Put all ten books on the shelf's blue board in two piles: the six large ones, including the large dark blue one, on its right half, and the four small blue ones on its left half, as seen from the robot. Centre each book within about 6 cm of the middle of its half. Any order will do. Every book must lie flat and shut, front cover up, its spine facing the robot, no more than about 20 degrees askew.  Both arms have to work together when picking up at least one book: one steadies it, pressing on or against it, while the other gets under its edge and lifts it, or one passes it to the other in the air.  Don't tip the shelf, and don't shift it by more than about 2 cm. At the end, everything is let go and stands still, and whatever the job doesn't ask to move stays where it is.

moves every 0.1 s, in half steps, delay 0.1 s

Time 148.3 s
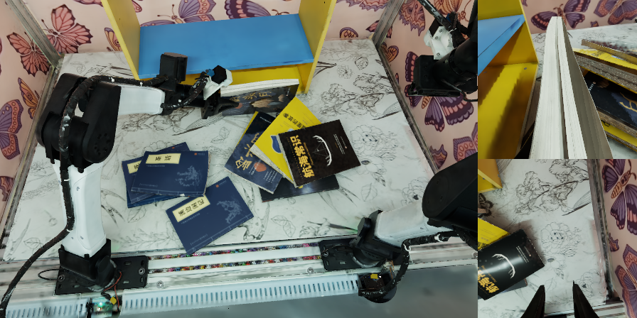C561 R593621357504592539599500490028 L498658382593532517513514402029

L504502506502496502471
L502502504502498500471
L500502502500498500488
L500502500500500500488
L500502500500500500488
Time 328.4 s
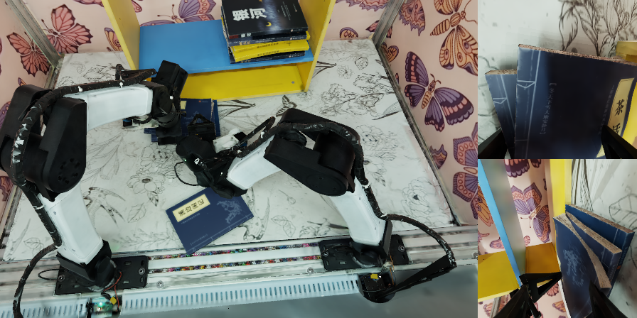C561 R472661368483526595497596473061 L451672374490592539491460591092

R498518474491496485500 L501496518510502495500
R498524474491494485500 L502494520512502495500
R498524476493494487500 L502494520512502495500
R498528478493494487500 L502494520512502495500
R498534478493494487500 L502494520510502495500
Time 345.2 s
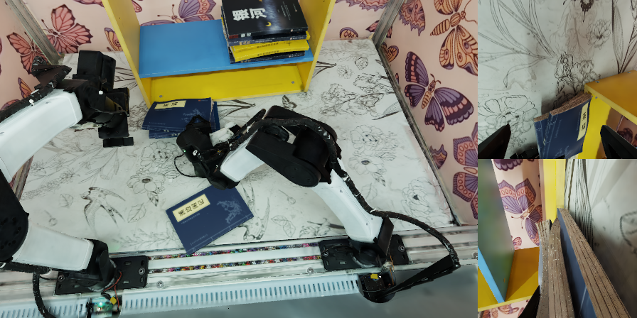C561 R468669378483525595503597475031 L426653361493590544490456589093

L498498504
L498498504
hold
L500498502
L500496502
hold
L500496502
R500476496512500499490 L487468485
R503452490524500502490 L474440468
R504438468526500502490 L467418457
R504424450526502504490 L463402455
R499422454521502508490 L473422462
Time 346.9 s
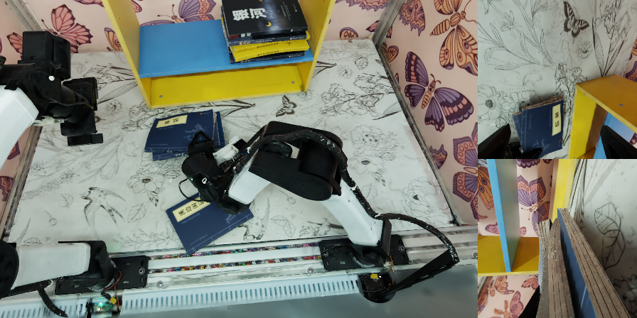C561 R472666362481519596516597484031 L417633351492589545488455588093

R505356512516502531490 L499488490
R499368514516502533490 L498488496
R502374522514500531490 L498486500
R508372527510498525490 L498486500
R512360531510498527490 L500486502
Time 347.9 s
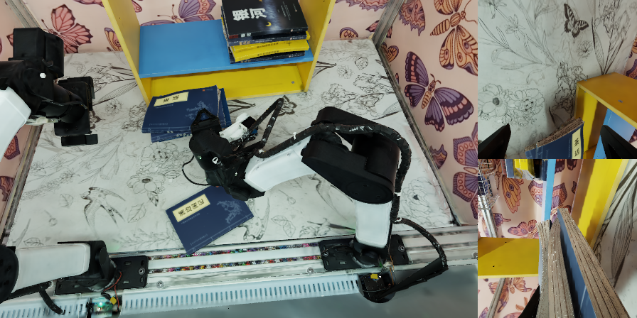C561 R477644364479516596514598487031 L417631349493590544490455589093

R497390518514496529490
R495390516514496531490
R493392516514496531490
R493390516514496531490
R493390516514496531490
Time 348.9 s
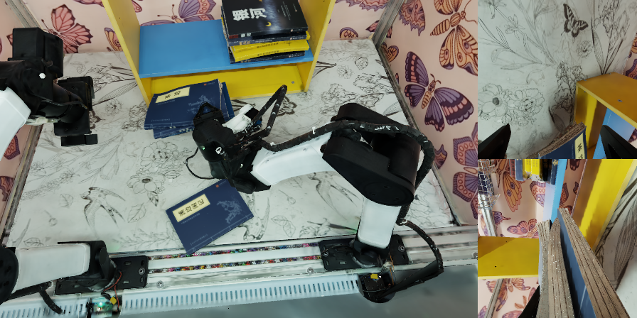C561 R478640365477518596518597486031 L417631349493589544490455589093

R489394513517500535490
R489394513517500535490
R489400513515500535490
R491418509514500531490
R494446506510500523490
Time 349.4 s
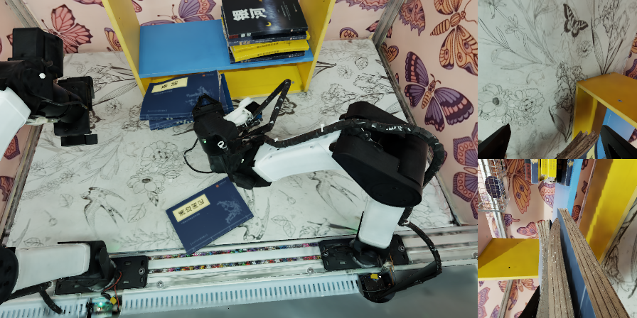C561 R478632366476513596511599489031 L417631349493589544490455589093

R494474502507498515490
R496492502503498508490
hold
R498504500
R498508500
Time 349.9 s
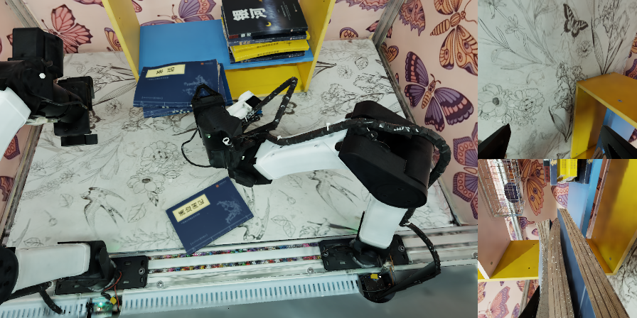C561 R477625367475507597501600493031 L417631349493589544490455589093

R498512500
R498512500
R500512500
R500512500
R500512500
R500512500
R496518530496508496490
R492524558494516496490
R492520554494514496490
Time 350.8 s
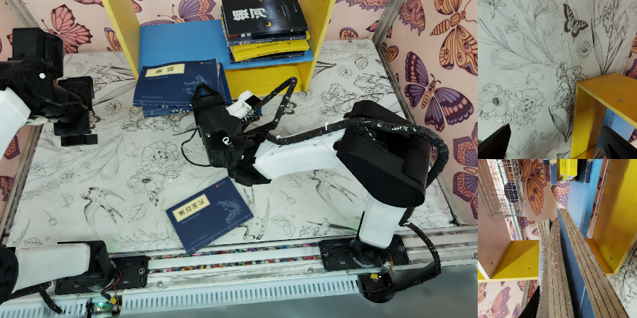C561 R476627370477507597502600493031 L417631349493589544490455589093

R494514560496510498490
R493506564498506500490
R488502559
R487506567
R485508569
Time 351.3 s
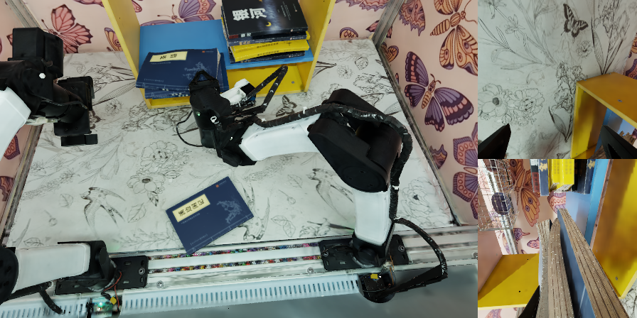C561 R476629384483508598501600492031 L417631349493589544490455589093

R480506557
R481510561494498496490
R481512563492498495490
R479516571492496495490
R483520571490496497490
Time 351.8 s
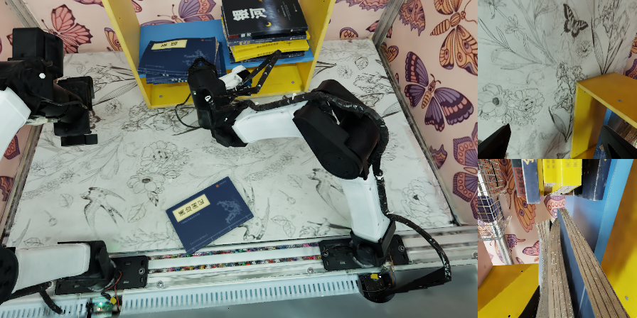C561 R474631396484509598501600491031 L417631349493589544490455589093

R488520547492496497490
R488524529490496497490
R487526519488498497490
R483518511490498499490
R488516505492498497490
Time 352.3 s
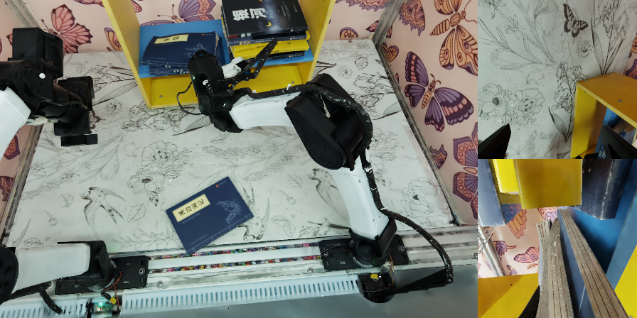C561 R472635406483514598502599486031 L417631349493589544490455589093

R492512499490498495514
R494506500488498493511
R494502500486498493521
R496502498485498491511
R499500492485498491514
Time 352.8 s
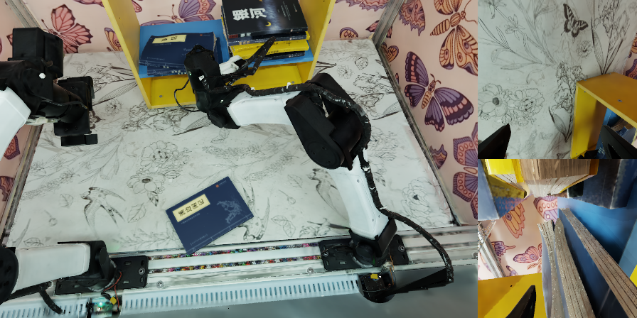C561 R471633407483516597500599484052 L417631349493589544490455589093

R501504484483498489508
R506506476483498489507
R506510472483498487500
R510510473485498487500
R510510469485498489500
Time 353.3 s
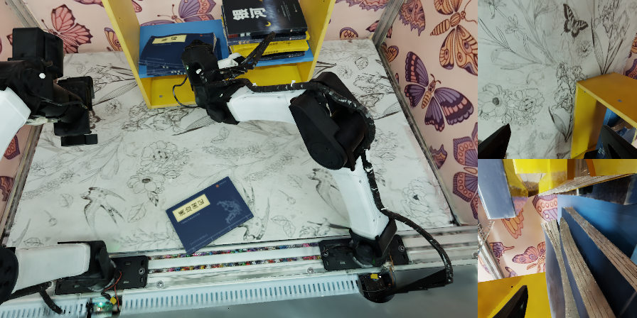C561 R471633406483519597500598480062 L417631349493589544490455589093

R511510465483498489500
R511510461483498489500
R509510465485498489500
R506510468489498489500
R504510474491498489500
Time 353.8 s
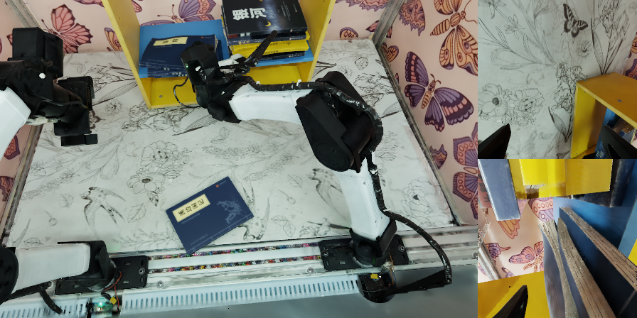C561 R472633404483524596501597476062 L417631349493589544490455589093

R506510476491498489500
R506508476491498489500
R506508476491498489500
R504508478493500489500
R505508488495500492500
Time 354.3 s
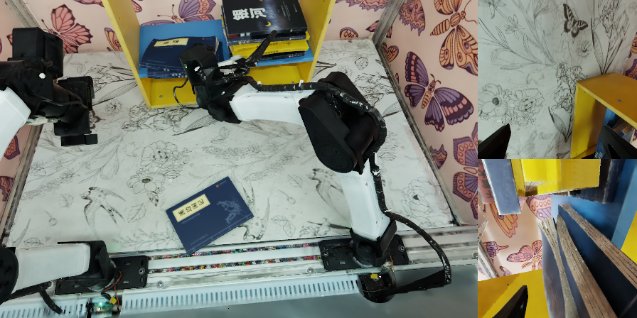C561 R472632402482526595503596474062 L417631349493589544490455589093

R506512494496502494500
R510510501498502496500
R508504503
R506498504
R504494504
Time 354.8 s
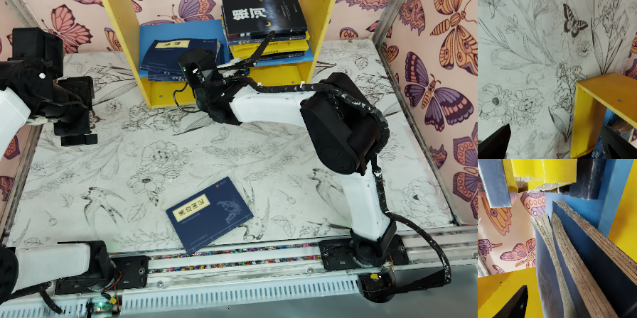C561 R472635400482529594506596471062 L417631349493589544490455589093

R504494504
R504494504
R504494504
R502494502
R500494502
R500494502
R500494502
R500494502
R498496500
R498496500
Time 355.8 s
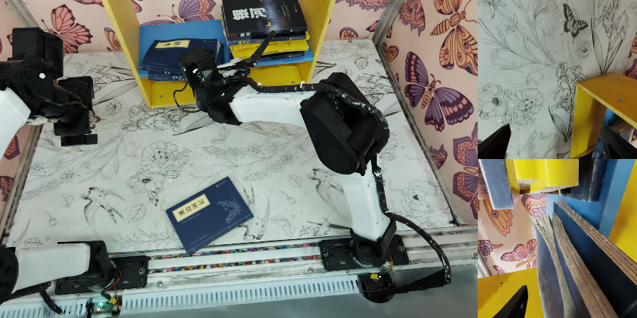C561 R473634400483529594506596472062 L417631349493589544490455589093

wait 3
R498498506
R497498510
R495498510
R495498508
R495502508500500500510
R495508508500500500510
R495512508498500500516
R495516508498500500511
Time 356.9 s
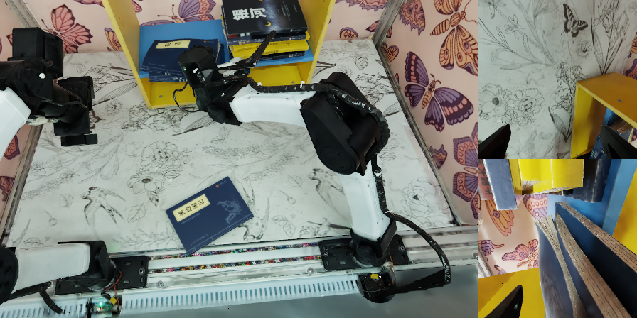C561 R473634401483528594506596473077 L417631349493589544490455589093

R497522508498500500516
R497526508498500500511
R497528508498500498506
R498530506
R498532506
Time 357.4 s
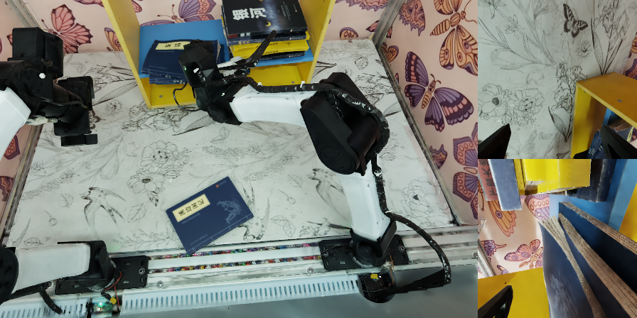C561 R473633401483527595504596474093 L417631349493589544490455589093

R498532506
R498534506
R498534506
R498534506
R496532504
R496528502
R498524500494498496500
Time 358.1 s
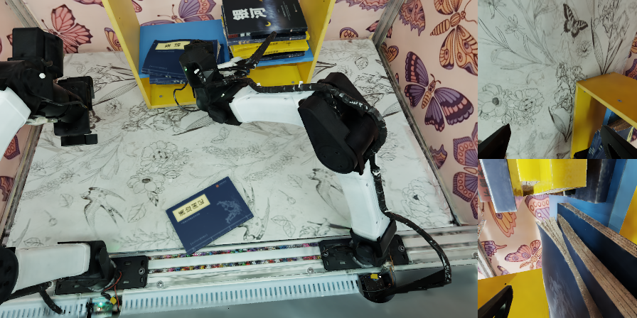C561 R472634402483526595504596474093 L417631349493589544490455589093

R498518498
R498512498
R500510498
R498510498
R498510498
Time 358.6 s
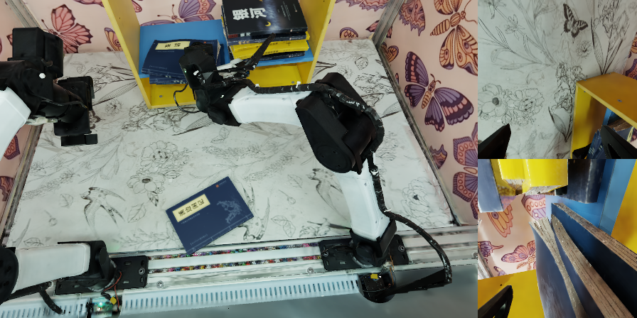C561 R472636402483527595505596473093 L417631349493589544490455589093

R498506498
R498502500
R500500500
hold
hold
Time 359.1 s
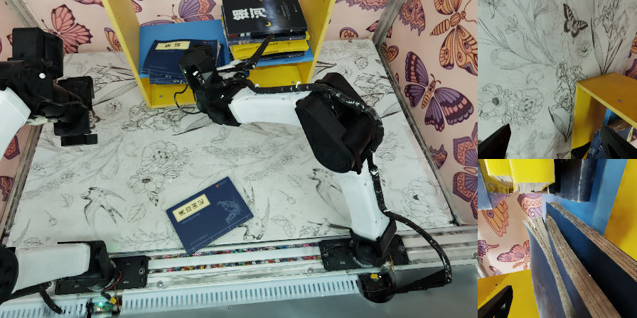C561 R472637401483529594507596472093 L417631349493589544490455589093

hold
R504496476
R508498452
R511498433
R512478419504502504500
R510454417509504509500
R514444419511506511500
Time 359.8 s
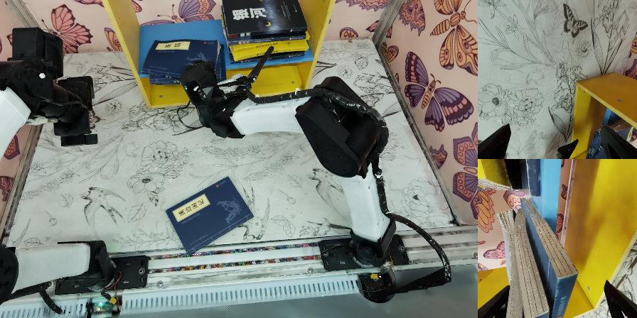C561 R473644393482534592511594468093 L417631349493589544490455589093

R507456436508506495493
R496472452506508478493
R489486463503508466487
R488492471501506462491
R492506475499506460495
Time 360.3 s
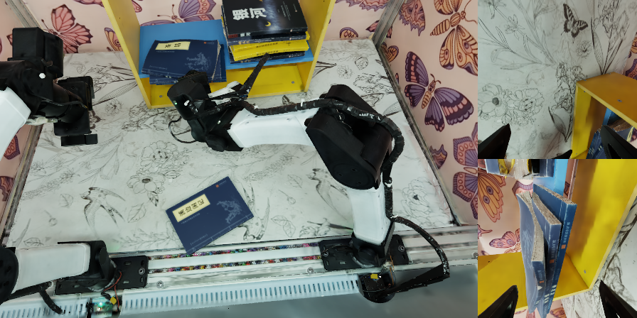C561 R470638382485532593517594470078 L417631349493589544490455589093

R503520482497506466500
R507524482496506468492
R505516482498504470492
R499510482500504472500
R496508480500504472500
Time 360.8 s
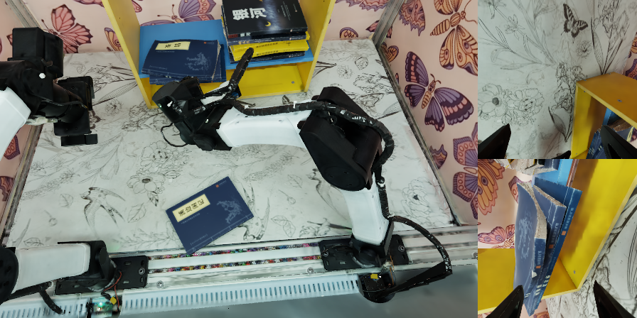C561 R469641380490537593530590467071 L417631349493589544490455589093

R496510480500504470500
R501510482500504474500
R507508486505488438500
R511504489509470402500
R509500493514456373500
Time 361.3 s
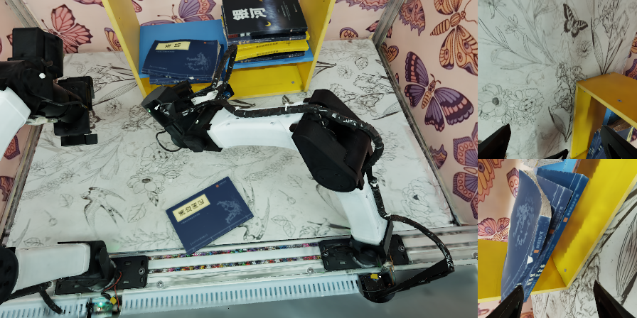C561 R467643378494539592552580470071 L417631349493589544490455589093

R507496492515448357500
R507496492515446351500
R507496492515444347500
R504496494513460387500
R504494494510476427500
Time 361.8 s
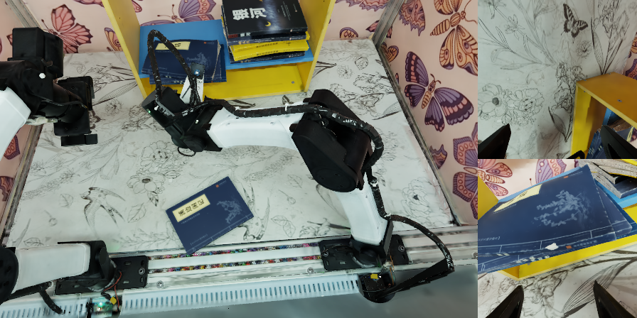C561 R466644377493537593599517501071 L417631349493589544490455589093

R502494494507488460500
R502494494506496478500
R502494494505500488500
R502494494505502492500
R502494494504502494500
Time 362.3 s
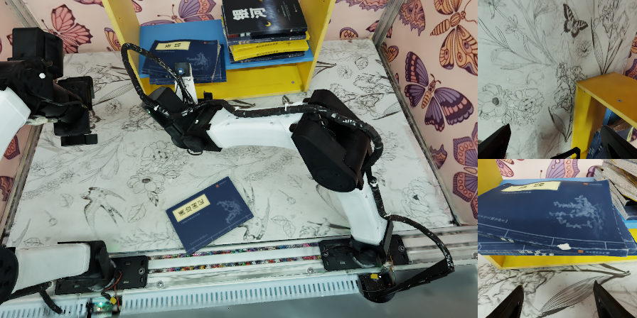C561 R466644377493537593600501507071 L417631349493589544490455589093

R500496496
hold
hold
hold
hold
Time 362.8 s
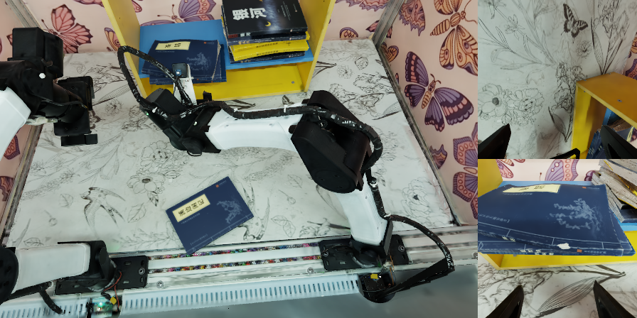C561 R467643377495535593600499506071 L417631349493589544490455589093

hold
R501500516500492502500
R500500532500484502500
R499502544500478502500
R500504550498476502500
R497498546498480504500
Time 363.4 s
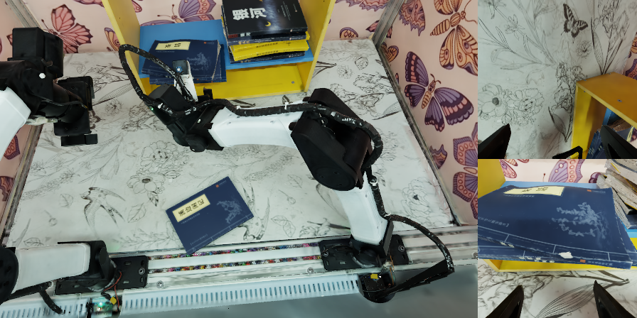C561 R467643381491535593599497511071 L417631349493589544490455589093

R487494535500484506500
R484496529500486506500
R482496531500488506500
R481492537499490508500
R485490541499494508500
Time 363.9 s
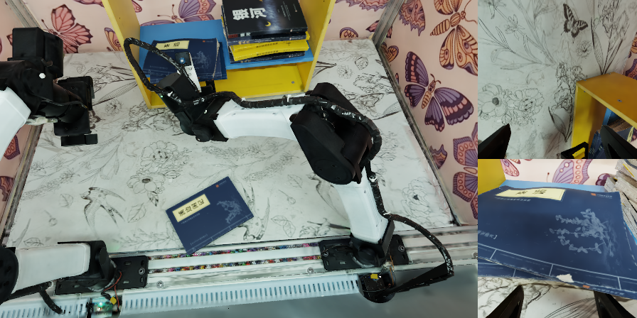C561 R466644387487536592599496516071 L417631349493589544490455589093

R487488541501494508500
R487490539502494506500
R489490537500494506500
R491488539500494506500
R491486539499494508500
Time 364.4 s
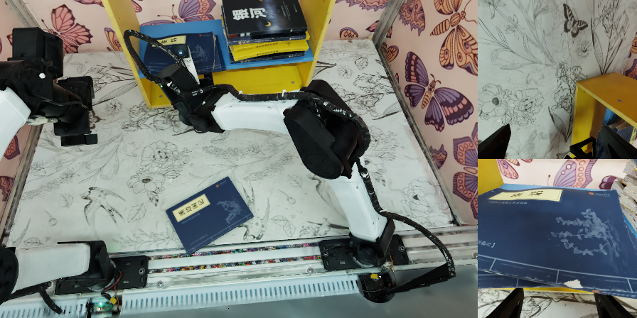C561 R465644394486536592599497516071 L417631349493589544490455589093

R493486540502494506500
R493486538502496506500 L523508484496510502500
R493486534502496506500 L547518467492520503500
R494486532501496508500 L566526451488526505500
R494486532501496510500 L554528452487522507500
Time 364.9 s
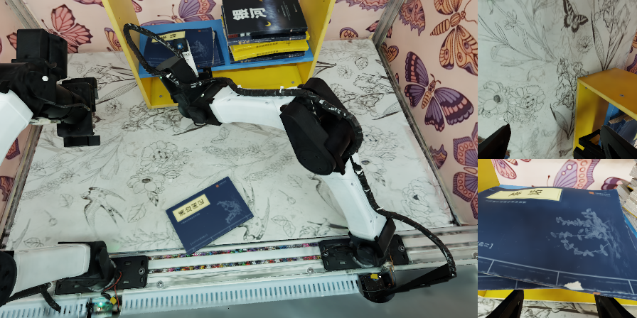C561 R464645397487538592599495516070 L422632347496589544497455589093

R494484532503494512500 L548530449485520509500
R494484532503494512500 L550534446483522509500
R494482532505494514500 L561538438481526511500
R494484532505494514500 L544532449483518509500
R498480504505494514500 L540532449485518509495
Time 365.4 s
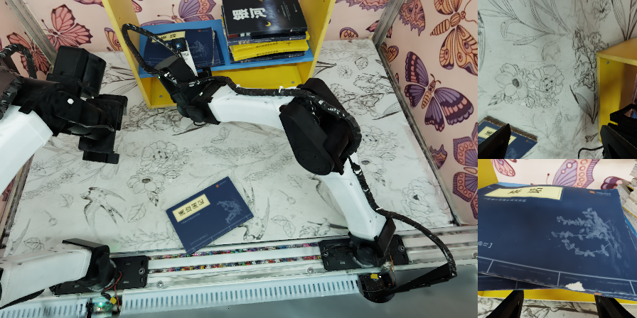C561 R464645397488538592598494516070 L434635339500592540513460591093

R502478478505494514500 L544534445485518511495
R508476452503494514500 L557538436483524513500
R508466452503496514500 L540532447485518511500
R512442453504496522500 L536532449485516511500
R522432453506500531500 L538536445483518513500
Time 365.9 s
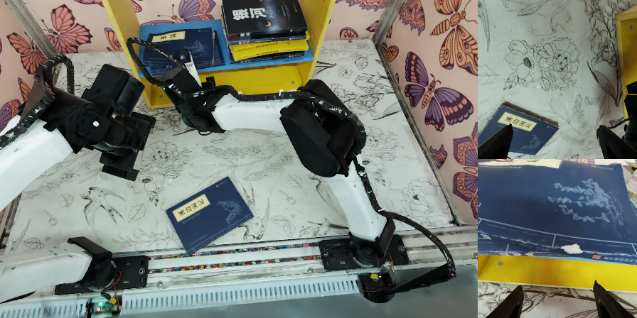C561 R466649391486540590598493518070 L447639331503594535529466589088

R540444453504502530500 L553540438483524515500
R531450466504502528500 L536536449483516513500
R536456475501502534500 L532538450483516515495
R546462477499502538500 L536538447483518515495
R560466474495500542500 L549542437483524517500
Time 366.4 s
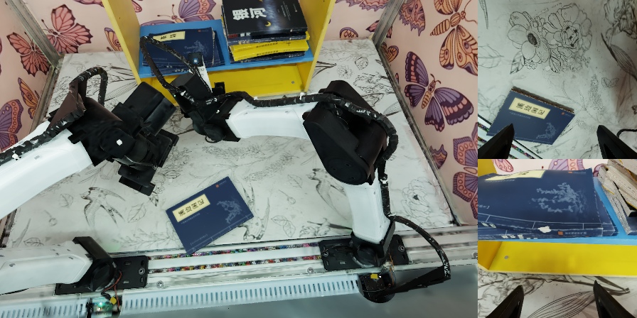C561 R473646384485540591599501516070 L458643323505596529543472586085

R541460483497498540500 L532536448485518515500
R543458489499500542493 L530534452485516515500
R547464487497500544493 L536534449485518515500
R560474480495498544500 L551538440485524517500
R543470485495498540500 L538528453487518513500
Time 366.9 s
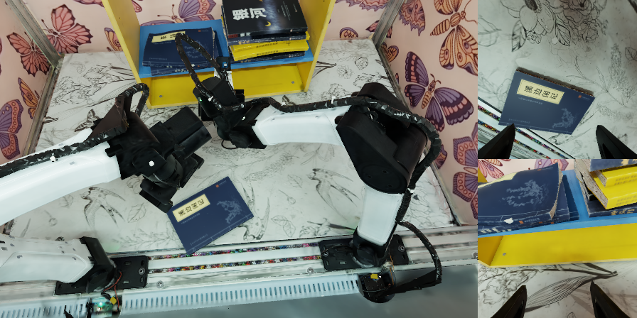C561 R485645380481541589598517513064 L469649314503598521558481579084

R539466487497498542500 L541522457489518509495
R541470483497496542500 L549520456487520507495
R556478476495496544500 L562524446485526509500
R543474483497496538500 L548522453487520509500
R539468483497496540494 L544522453487520509500
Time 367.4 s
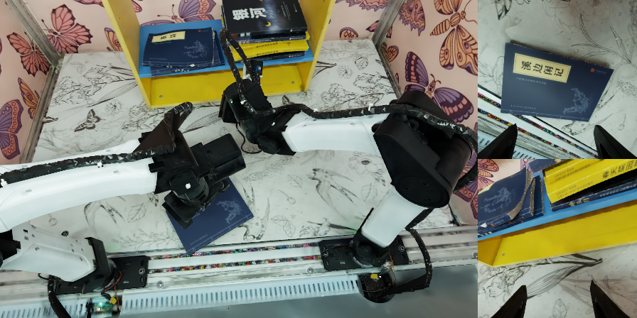C561 R497644377477542588594533508064 L481654305501599516571488569079

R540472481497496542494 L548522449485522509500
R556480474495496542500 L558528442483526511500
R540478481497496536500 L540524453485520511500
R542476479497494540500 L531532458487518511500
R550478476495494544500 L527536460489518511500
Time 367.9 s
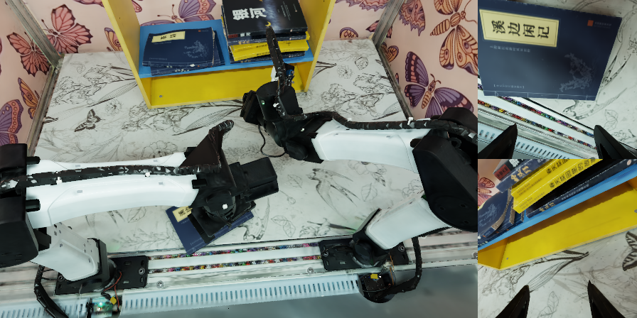C561 R508643374472541587586550504059 L493658297501600510580494559079

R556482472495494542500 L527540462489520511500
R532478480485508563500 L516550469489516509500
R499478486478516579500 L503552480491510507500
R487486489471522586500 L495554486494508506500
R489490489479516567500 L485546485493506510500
